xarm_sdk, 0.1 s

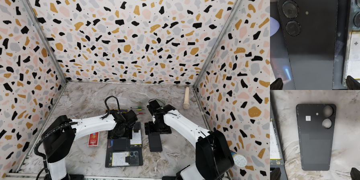R 245 -183 88, 8 0 -100, 7 -100 1, 100. L 230 29 53, 11 1 -99, 3 -100 0, 92. Camera -99 -40 831, 68 -1 -74, 1 -100 3
right.set_servo_cartesian([245.2, -183.1, 87.8, 179.7, -4.3, 4.0])
right.set_gripper_position(813)
left.set_servo_cartesian([230.2, 28.6, 53.4, -179.8, -6.3, 1.5])
left.set_gripper_position(750)

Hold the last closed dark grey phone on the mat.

right.set_servo_cartesian([245.5, -172.8, 87.8, 179.7, -3.9, 4.0])
right.set_gripper_position(745)
left.set_servo_cartesian([217.0, 31.3, 66.5, -180.3, -21.7, 3.2])
left.set_gripper_position(751)
